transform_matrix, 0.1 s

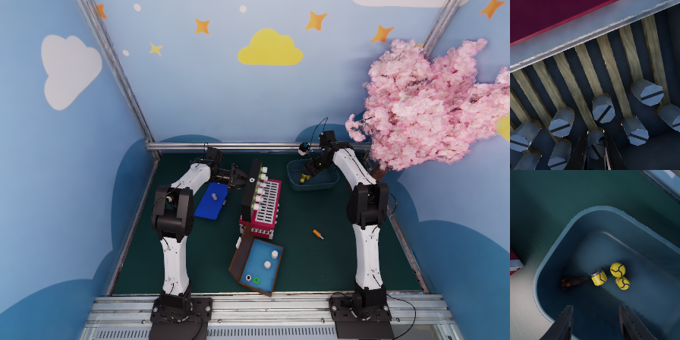R 542 -198 108, 33 29 -90, 64 -76 -2, 44. L 406 67 199, -11 -98 -15, 93 -16 34, 17. Camera -131 65 903, 65 -1 -76, -1 -100 1
right matrix: 0.690 0.645 0.328 0.542 0.574 -0.764 0.295 -0.198 0.441 -0.015 -0.898 0.108; gripper: 0.044
left matrix: 0.360 0.927 -0.110 0.406 0.103 -0.156 -0.982 0.067 -0.927 0.342 -0.151 0.199; gripper: 0.017

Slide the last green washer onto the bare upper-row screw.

right matrix: 0.568 0.728 0.383 0.526 0.649 -0.683 0.336 -0.170 0.506 0.058 -0.861 0.116; gripper: 0.034
left matrix: 0.361 0.926 -0.109 0.406 0.104 -0.156 -0.982 0.067 -0.927 0.343 -0.153 0.199; gripper: 0.010
